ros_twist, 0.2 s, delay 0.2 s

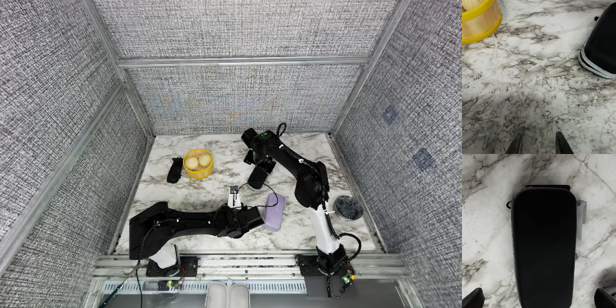R 412 -74 109, 20 -8 -98, -52 -85 -4, 92. L 223 55 101, 80 5 -60, 4 -100 -2, 27. Camera -144 50 885, 64 2 -77, 0 -100 -2

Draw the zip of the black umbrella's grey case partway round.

right_twist: {linear: {x: 0.024, y: -0.016, z: 0.005}, angular: {x: 0.01, y: 0.04, z: -0.01}}
right_gripper: {position: 0.092}
left_twist: {linear: {x: 0.000, y: 0.000, z: 0.000}, angular: {x: 0.00, y: 0.00, z: 0.00}}
left_gripper: {position: 0.026}
